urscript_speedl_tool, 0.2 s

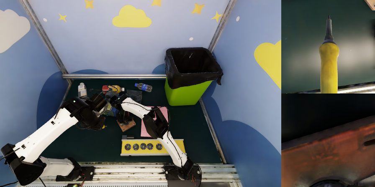R -95 850 434, 2 100 -2, 96 -1 26, 39. L -224 666 310, 2 99 14, 98 0 -17, 14. Camera 879, 1 77 64, 100 -1 0

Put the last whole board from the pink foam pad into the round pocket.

speedl(in_tool([0.012, 0.001, -0.001, 0.00, 0.00, 0.00]), a=5) # right
rq_move(180) # right
speedl(in_tool([0.000, 0.000, 0.000, 0.00, 0.00, 0.00]), a=5) # left
rq_move(254) # left
